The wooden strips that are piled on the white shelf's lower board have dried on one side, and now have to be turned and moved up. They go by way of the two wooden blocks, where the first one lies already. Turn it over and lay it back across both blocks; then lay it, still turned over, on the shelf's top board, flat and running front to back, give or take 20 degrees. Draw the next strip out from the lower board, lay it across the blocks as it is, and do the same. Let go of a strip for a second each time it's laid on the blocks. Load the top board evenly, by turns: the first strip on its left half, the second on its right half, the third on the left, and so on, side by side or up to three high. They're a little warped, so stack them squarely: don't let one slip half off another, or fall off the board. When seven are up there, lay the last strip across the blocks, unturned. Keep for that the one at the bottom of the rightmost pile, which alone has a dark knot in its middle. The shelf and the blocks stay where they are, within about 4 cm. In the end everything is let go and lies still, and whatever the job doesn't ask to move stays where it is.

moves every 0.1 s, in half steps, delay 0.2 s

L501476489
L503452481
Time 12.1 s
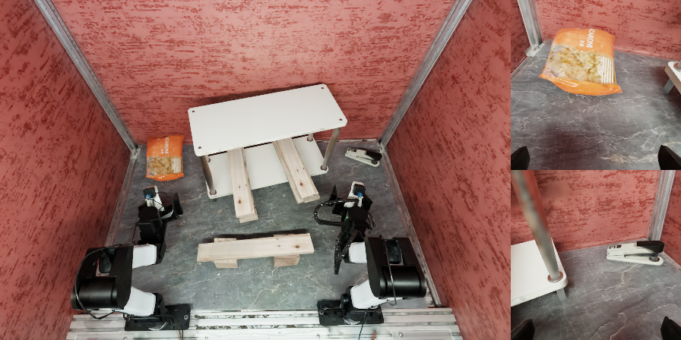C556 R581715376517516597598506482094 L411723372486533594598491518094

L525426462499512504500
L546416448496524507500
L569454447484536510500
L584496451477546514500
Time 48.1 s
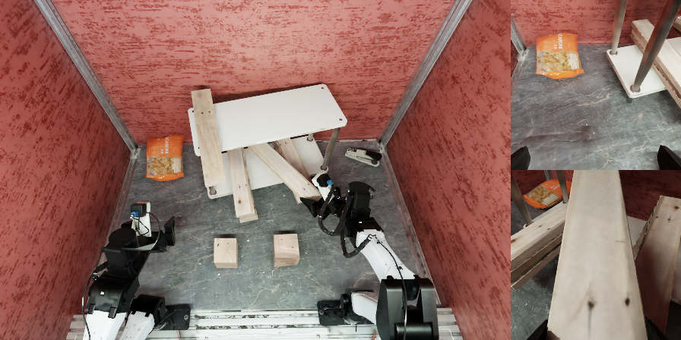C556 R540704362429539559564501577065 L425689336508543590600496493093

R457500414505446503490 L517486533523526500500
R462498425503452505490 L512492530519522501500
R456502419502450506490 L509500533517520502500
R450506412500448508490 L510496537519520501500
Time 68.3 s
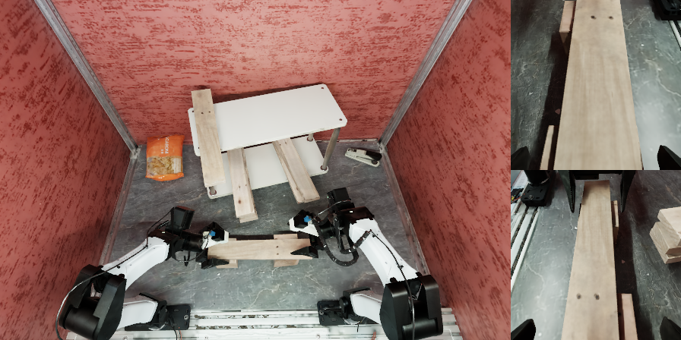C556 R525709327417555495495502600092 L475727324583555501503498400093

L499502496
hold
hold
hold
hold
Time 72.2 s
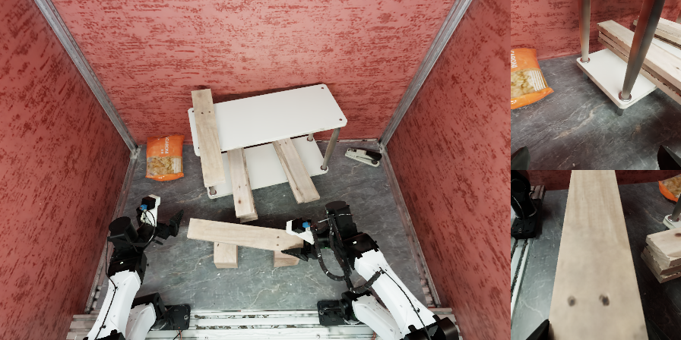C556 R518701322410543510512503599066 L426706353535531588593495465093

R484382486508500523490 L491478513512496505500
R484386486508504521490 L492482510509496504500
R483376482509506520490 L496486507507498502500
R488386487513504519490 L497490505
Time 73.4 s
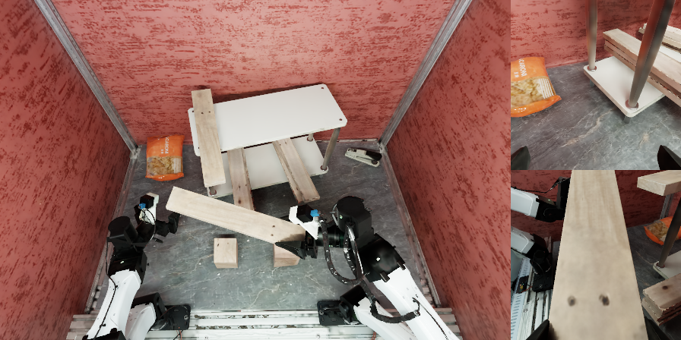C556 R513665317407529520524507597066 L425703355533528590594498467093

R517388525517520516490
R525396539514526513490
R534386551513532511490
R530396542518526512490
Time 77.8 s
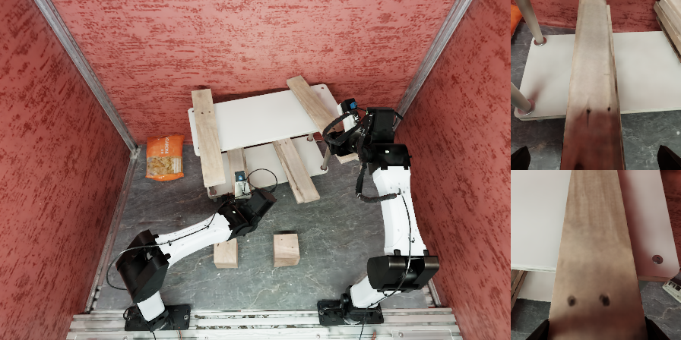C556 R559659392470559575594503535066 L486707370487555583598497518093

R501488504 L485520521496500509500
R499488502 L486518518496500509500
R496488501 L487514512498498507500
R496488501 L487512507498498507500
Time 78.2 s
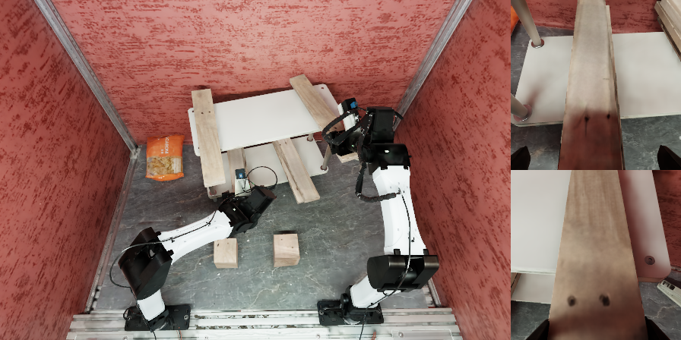C556 R560659392472559576594501533066 L485708372487555583598498517093

R496488501 L486512504498498507500
R496488501 L486512504496498509500
R494488500 L486514504496498509500
R494488500 L486512504496498507500
R496488499 L485510500498500507500
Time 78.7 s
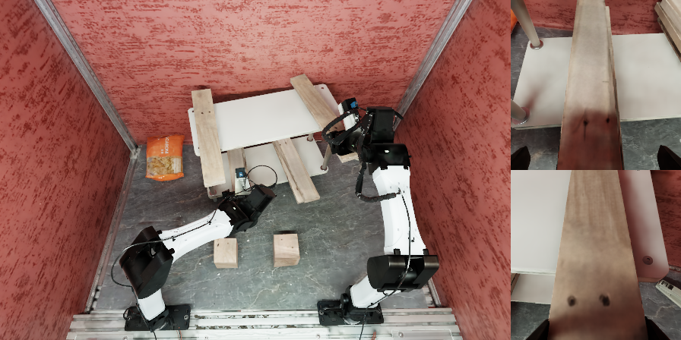C556 R560659393473559576594501533065 L486709373486555583598498517093

R496490501 L489506499497500505500
R496490501 L493506496
R496490499 L495506495
R496490501504498501521 L495504495
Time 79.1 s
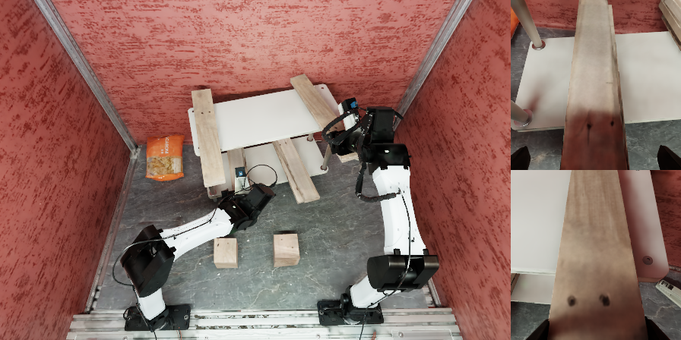C556 R560659393473559576594501533065 L484709374485555582598500518093

R496490501504498501521 L495504497
R498494499502498501516 L495504497
R501520487492500500500 L497504497
R502532483485502500500 L497502497
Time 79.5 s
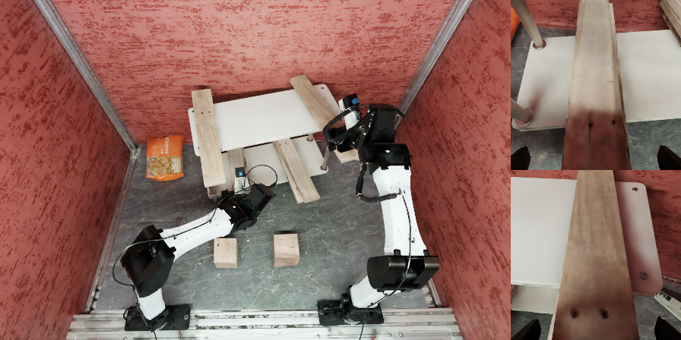C556 R560654395471553580594499534084 L484710373485556582598501518093

R502534483485502500500
R504532484485502500500
R505528486487502499500
R504520491491502498500 L500496500
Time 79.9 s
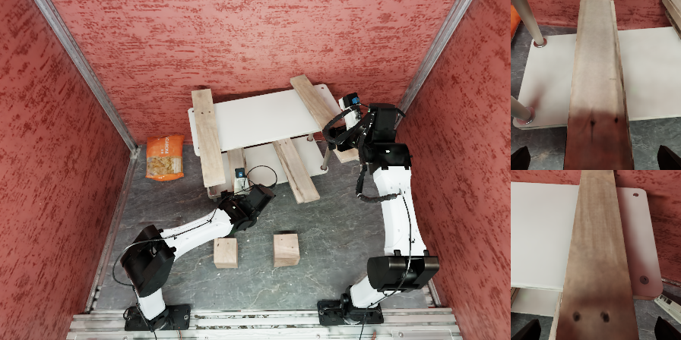C556 R559655394471554579594500535084 L484711373485556581598502518093

R503512495 L500496500
R502506499 L500496500
L500496500
R503498503 L500496500
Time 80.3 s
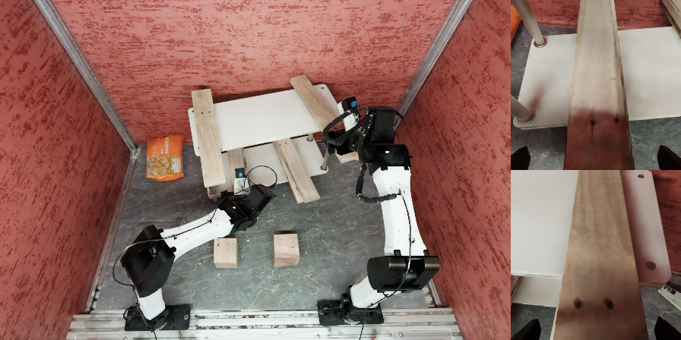C556 R560658392471557577594502535084 L484711373485556581598502518093

R503498503 L500496500
L500496500
hold
hold
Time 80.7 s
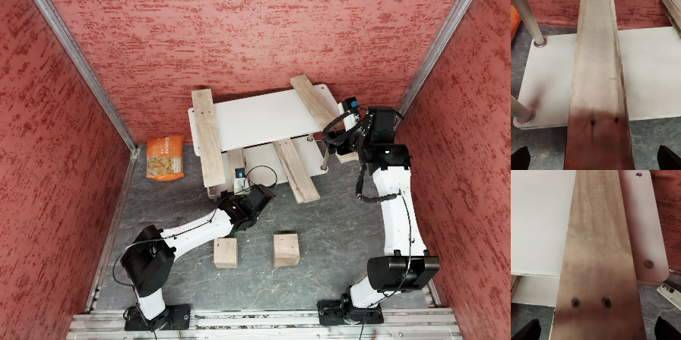C556 R560658393472557577594501534084 L484711373485556581598502518093

L500496500
hold
hold
hold
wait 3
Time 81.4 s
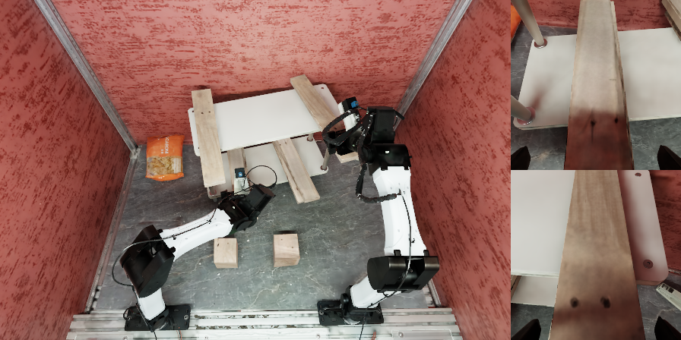C556 R560658393472557577594501534084 L484710373485556582598501518093

R501490496502500501508 L502524514502500501500
R504482491505500503508 L503546526504500501500
R506470482507500504500 L503566534
R507458473512498505500 L506580538
R516456460512498505500 L509566527
R523462453508498506500 L511540518
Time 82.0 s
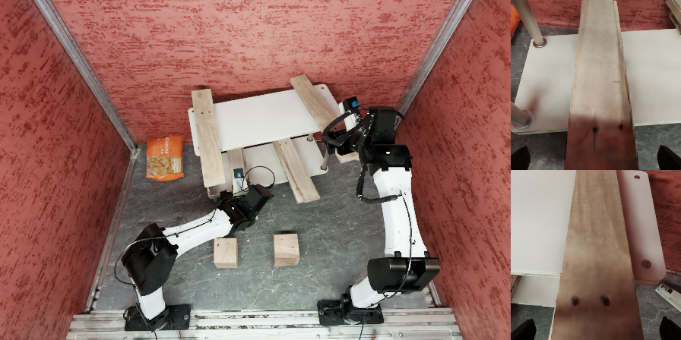C556 R560656392472556578594500533092 L482714376484555582598501519093

R529480445 L513518511
R532498442497494503500 L513514509
R533514437490494501500 L510518508
R533518436488492501500 L510520506
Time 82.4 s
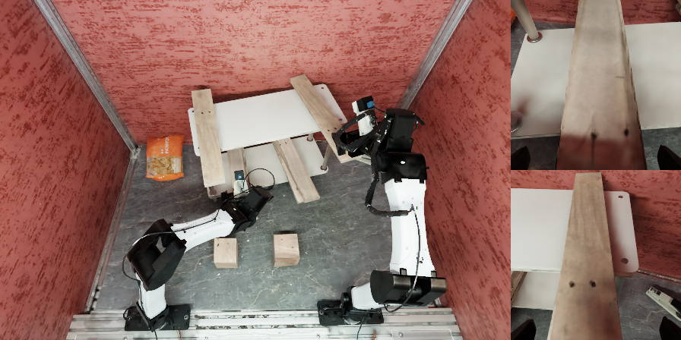C556 R566648385473550583595500531092 L482719377484554583598501519093

R530522434488492501500 L507520504
R530524432488490501500 L505516503
R524528436490490503500 L505506503501500502460
R521532439491488504500 L502500501502500499460
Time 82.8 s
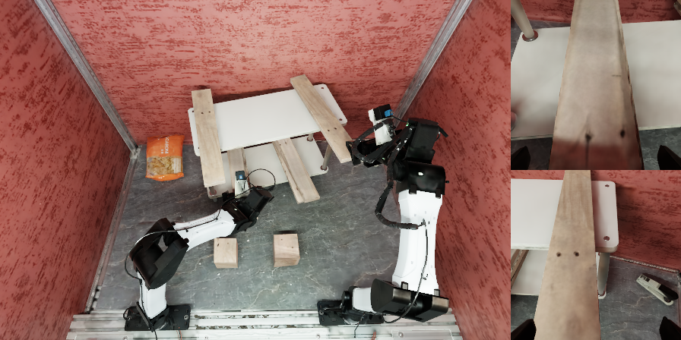C556 R576648375475551582596499529092 L483721378484554583598501518093

R516542444491488506500 L504478509511500501474
R514546451493488506500 L507456517518500504483
R504548462496488507500 L509428527530500504483
R498544469500486506500 L512400536540498504483
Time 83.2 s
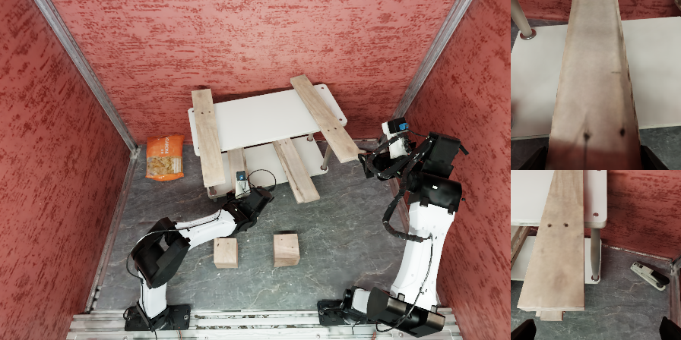C556 R582651367476553582596499529092 L484721378484554583598502517066

R494536479502488506500 L512386538546494500490
R496534485505488505500 L507370535551492499490
R497536488508490506500 L506360531553490498490
R498540492508490506500 L504370507547492496490
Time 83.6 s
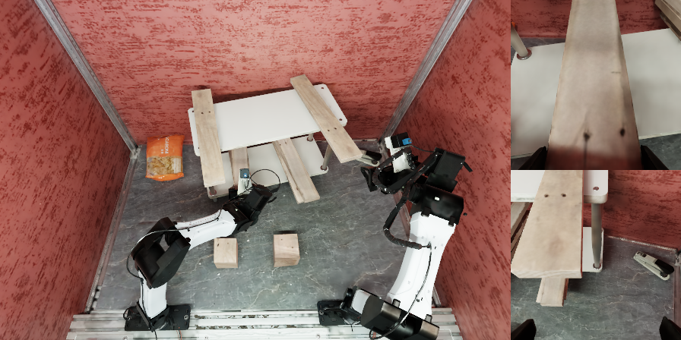C556 R584657362474554580595501531092 L486717381486547587599506512066

R497540497510490508500 L501386479537496492490
R494536500510490506500 L503404448528510490490
R492536502510490506500 L507408426524524488490
R490530503512490505500 L514406420523534484490
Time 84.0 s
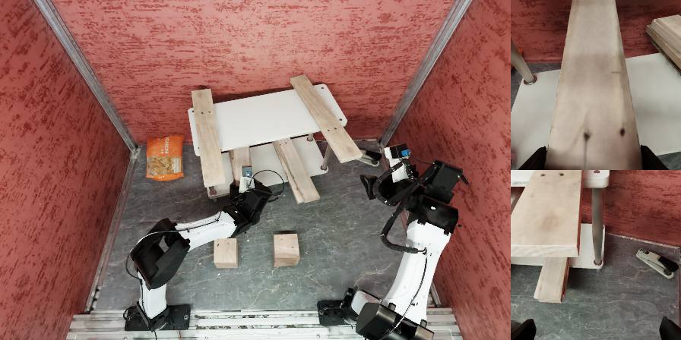C556 R585666360472551581595502532092 L486712380488538592599511509066

R493532504512492505500 L527408421519542478490
R492520502510492506500 L528412449519532476490
R493520504508492506500 L534420448517534477490
R490522503508492506500 L536426439517540477490
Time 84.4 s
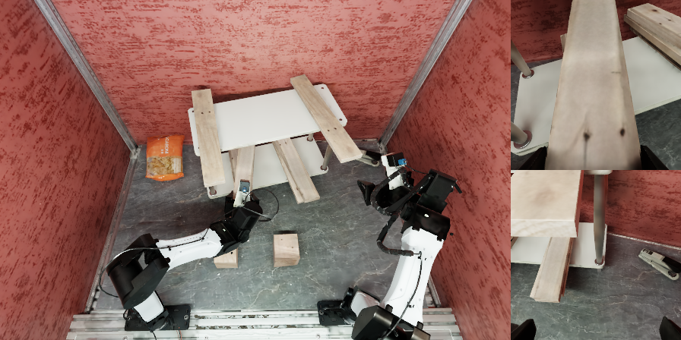C556 R584671360470548583594501534092 L486710366505539592599512490066

R490522501506494507500 L527430447515532479490
R487526499506494509500 L530426442515536477490
R488526501508494508500 L534422441516540475490
R485536500506494509500 L527430429512548476490
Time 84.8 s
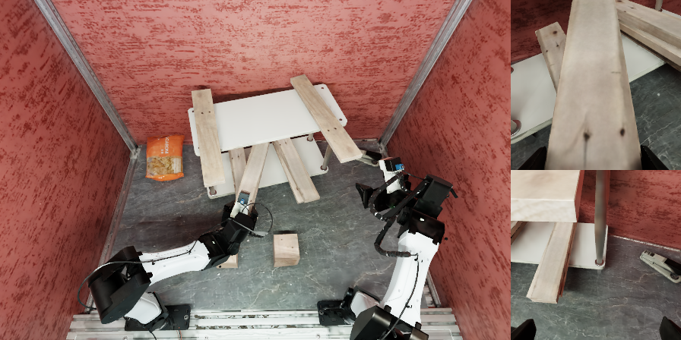C556 R584674360469545584594499535092 L488710357520541589596511473066

R486538502506494509500 L528432424512554476490
R484534502507494511500 L527432431512556476490
R482532503509494510500 L526438433510558477490
R480530501508494508500 L523444438510558477490
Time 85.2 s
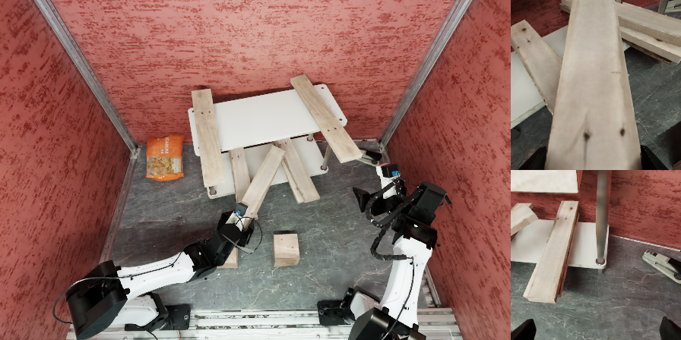C556 R583681360468542585594500535092 L488711345541544580587509451066

R478530502508492508500 L514448443509558479490
R474530503508492508500 L507452448509558481490
R472532503508492508500 L505452449509562481490
R469532502508492508500 L502456454511564479490
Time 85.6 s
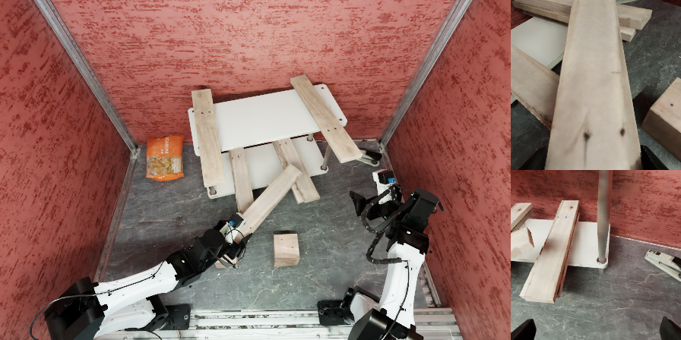C556 R582686360468539586594500535092 L487713336561547565571504430066

R471528501508494508500 L500458454511566480490
R471528501508494508500 L498462453511570480490
R471528501508496506500 L499460451513574480490
R471528501506496507500 L497462449513576480490
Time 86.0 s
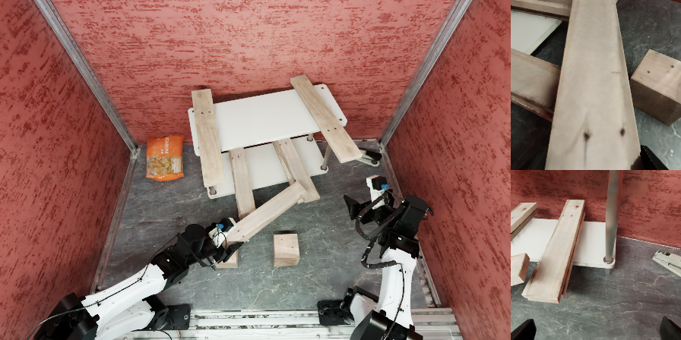C556 R578692359465535587593501537092 L481717332574549546554498416066

R474528503505498505500 L496468445513578480490
R476528502505498505500 L494478446510578485490
R476530502505500505500 L495478450512578484490
R480526501505500505500 L505476464515564488490
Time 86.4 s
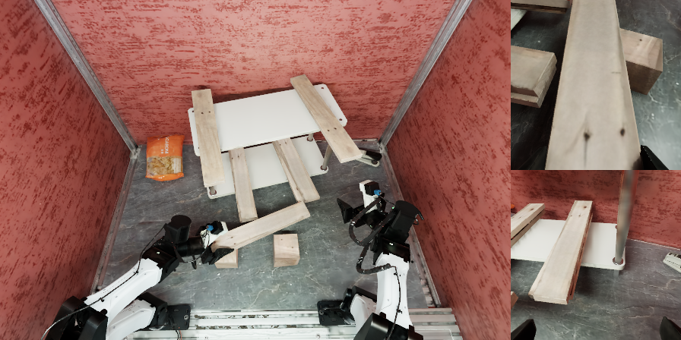C556 R574697359462532587592501540092 L475722327583550523531492405066

R484518502 L515480469514548490490
R488512503 L518484473512536491490
R490510503 L518482481510526489490
R492512502 L519476487507520488490
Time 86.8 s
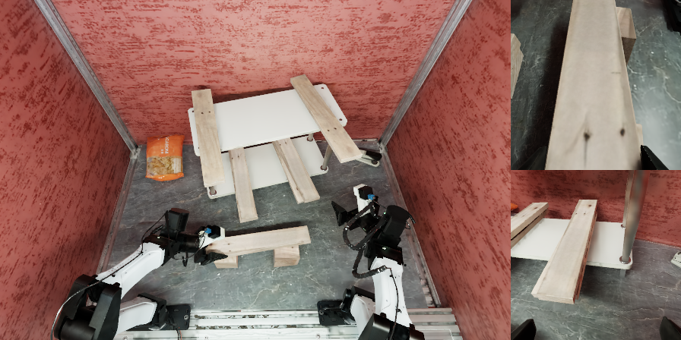C556 R571700359461530587592501540092 L473726325584554508513494401066

R494512500 L517480487504516491490
R492514500 L516486490500512492490
R491518498 L516492490497510495490
R489518499499500504500 L514498490497508497490
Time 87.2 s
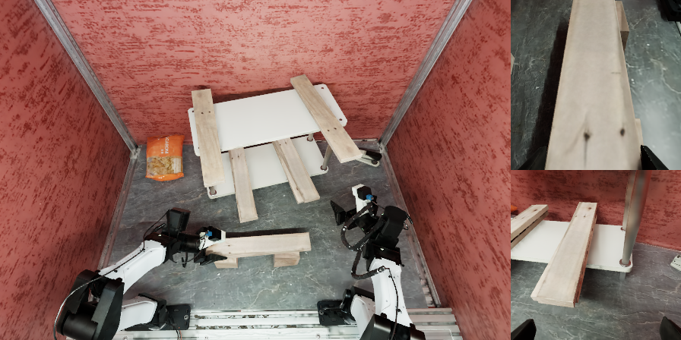C556 R570700360462528588592500540092 L473727325584554505507499400066

R491518498 L512504491496508499490
R492514500 L510504491496506499490
R494510500 L510504489494504500490
R496510499 L507504488494504500490
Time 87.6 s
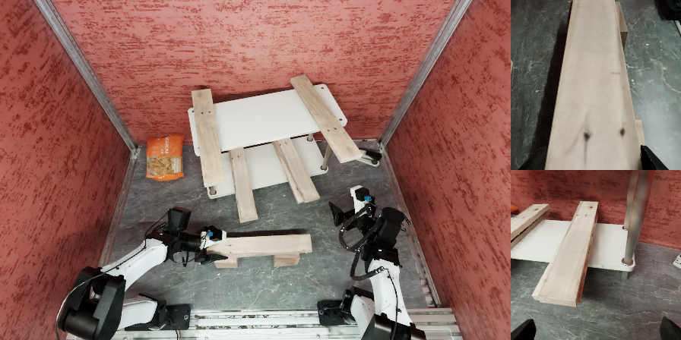C556 R569701359462527588592500540092 L474727325584554504504501400066

R496512499 L505504488492502502490
R496512499 L505504488492502500490
R496514499 L505504488492502500490
R498512499 L503504489492502500490
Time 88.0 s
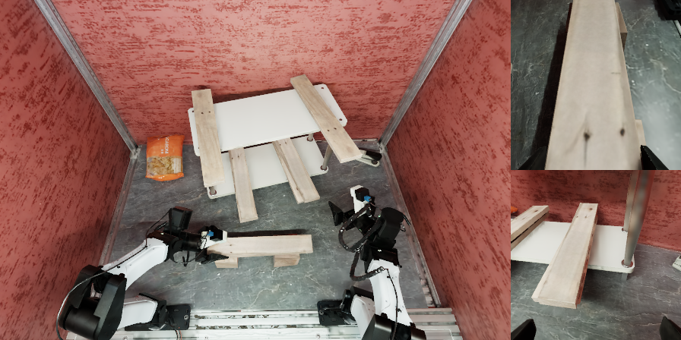C556 R569701360462527588592500540092 L474727325584554504504501400066

R499510498 L503502487492502500529
R500506500 L501504487492500500529
R500504500 L499502490494500500521
L498496499
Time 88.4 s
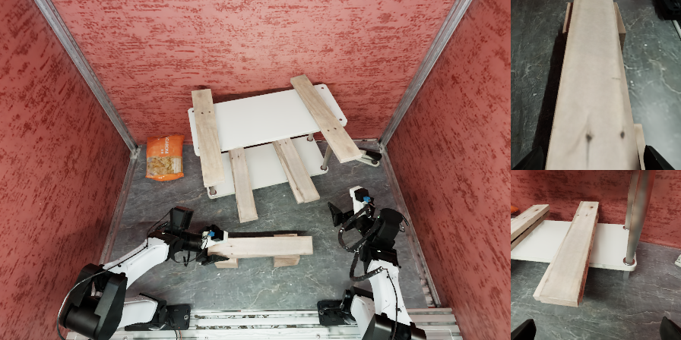C556 R569702359462527588592501540092 L475728324584554501503498400092

L498494501
L500494500
L500494500
L500494500
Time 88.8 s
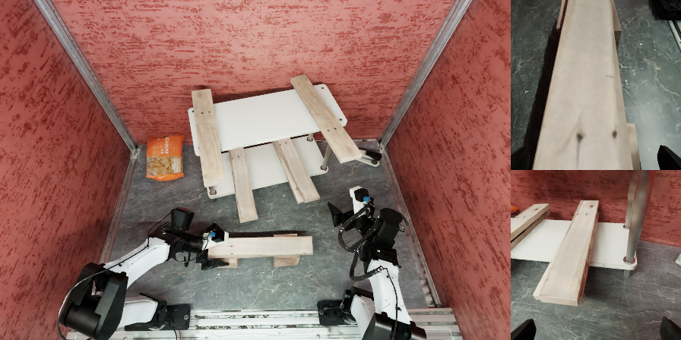C556 R569702359462528588592502540092 L475728323584555501503497400093

L501494502
L502494501
L502496501
hold
hold
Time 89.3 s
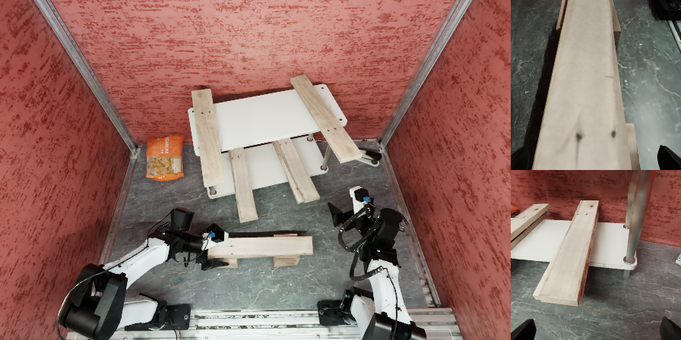C556 R569702359462528588592502540092 L475728323584554501503497400093

hold
hold
hold
hold
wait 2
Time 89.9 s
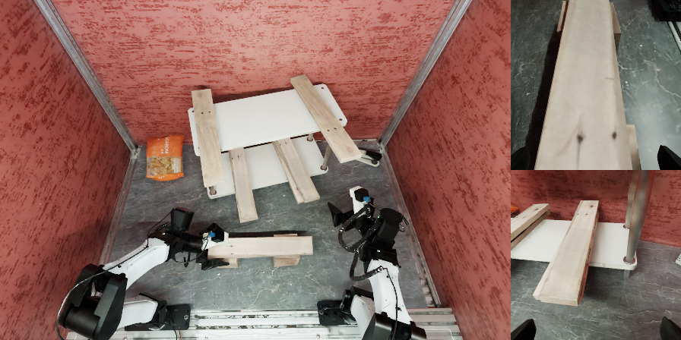C556 R569702359462528588592502540092 L475727324584554501503498400093

L508472500499500504500
L517444502498500509500
L543446507500498523500
L564468514500496537500
L555502512494490541500
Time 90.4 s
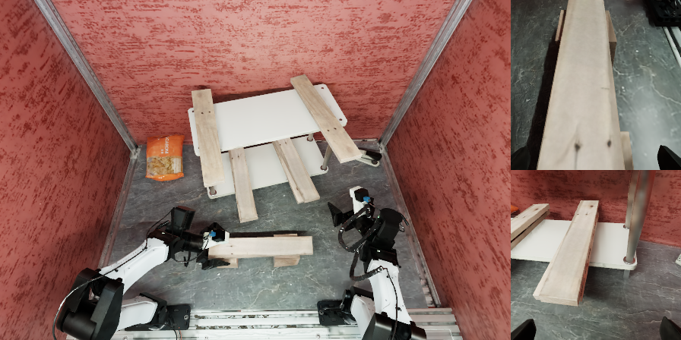C556 R569702359462528588592502540092 L477722323584554500501499400093

L549522522492484548500
L551526530493480553500
L548520533498482548500
L551520530501482549500
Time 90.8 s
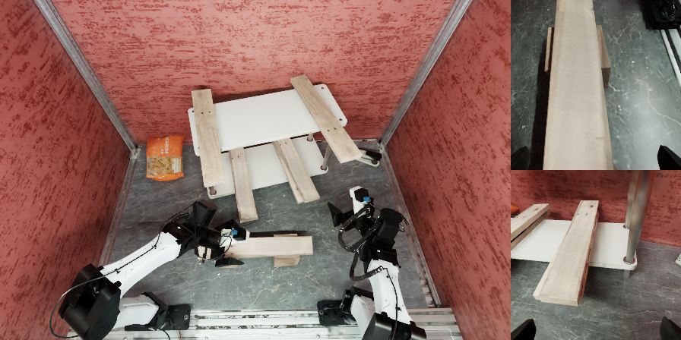C556 R569702359462528588592502540092 L491719323573568496497498400093

L551530528501482551500
L543530530502482547500
L523550523503484536500
L497570521503484528500
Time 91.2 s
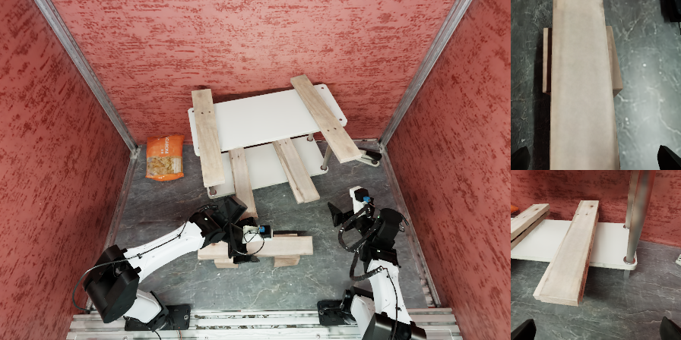C556 R569702359461528588592502540092 L504721324559581496497497400093

L487558522504486522500
L491542519504490515500
R491498498495498503500 L492520519506492509500
R485494498492496508500 L494512518506492507500
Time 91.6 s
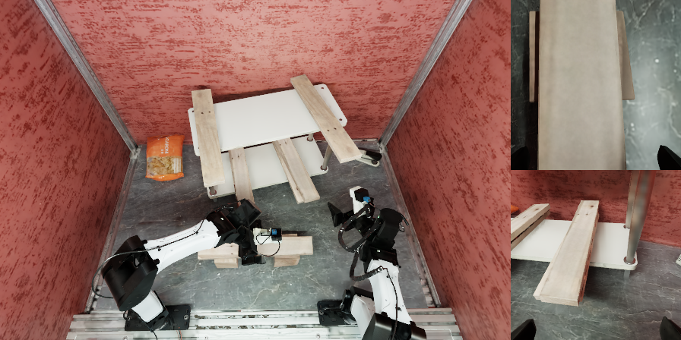C556 R569702359461528588592502540092 L504728325551586497501495400093

R472488495485494514500 L494514516506494507500
R464476495483490521500 L493514514506494509500
R455468493480490526500 L495512512504494507460
R452468490477488529500 L496510507503496505460
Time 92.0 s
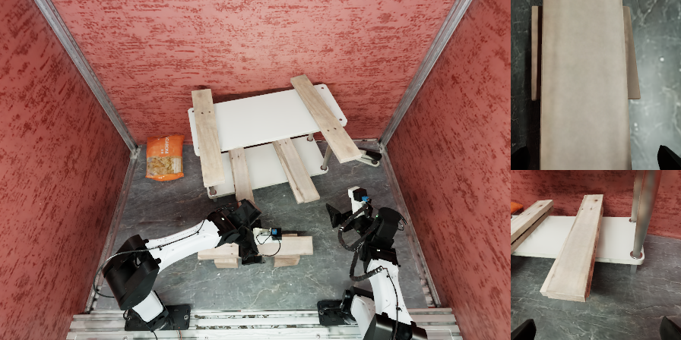C556 R566703359457531585590509542092 L504728326551586499503497400093

R447472487473488530500 L497482505503498503473
R448472485471488532500 L499456502501498502485
R448476483469488533500 L493436504514504496485
R447478481469488533500 L491420506527510491485
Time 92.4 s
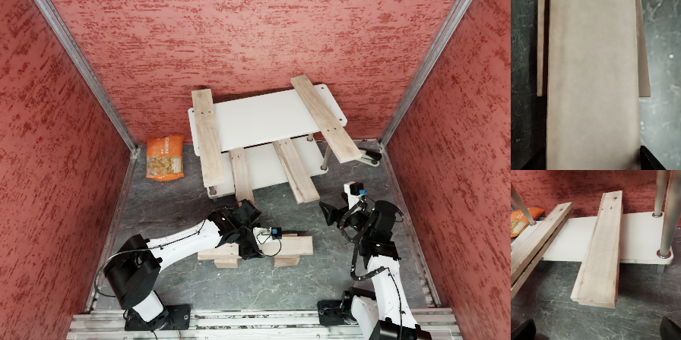C556 R558699358448534578585525546092 L503729326549587500504498400063

R447480481467488533500 L491418506540518481490
R447480481467488533500 L491420506549522475490
R447480479467488533500 L494432508553526474490
R446480477469488533500 L502434516556526471490
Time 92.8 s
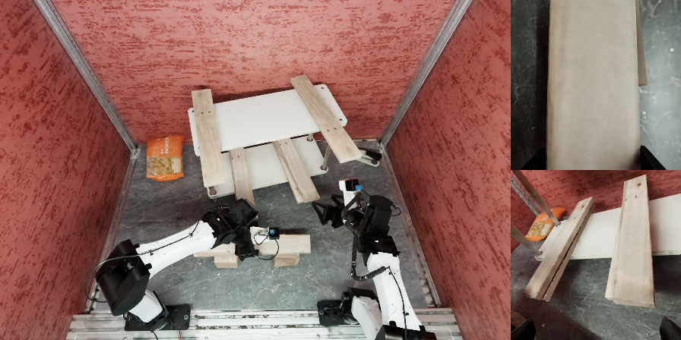C556 R550697355438536570577544546092 L499723326550586508500509400063

R446480475469486533500 L510428522560528468490
R448480475469486533500 L513420526563528465490
R448478475469486533500 L515414527565528464490
R447478473471486532500 L514412529567526464490
